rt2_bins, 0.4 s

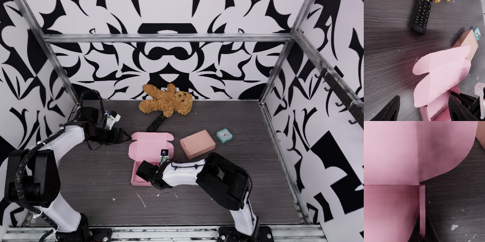R 256 8 22, 52 -3 -85, -4 -100 1, 5. L 381 195 128, 31 -61 -73, -25 -79 56, 66. Camera -120 -52 878, 63 -2 -78, -1 -100 1

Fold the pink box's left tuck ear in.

0 128 128 128 128 128 128 255 132 121 124 127 126 126 77
